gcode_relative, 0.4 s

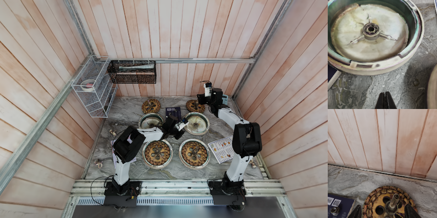R 563 -218 213, 89 26 -39, 24 -97 -10, 49. L 345 -77 66, 33 -70 -64, -88 -48 7, 0. Camera -138 49 907, 64 1 -77, 0 -100 -2

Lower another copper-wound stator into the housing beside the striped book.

T1 G91 G1 X-1.8 Y-0.7 Z-11.2 A-0.1 B2.3 C-0.1 S49.7
T2 G91 G1 X4.3 Y-4.0 Z9.8 A-1.6 B-1.9 C-0.4 S0.0
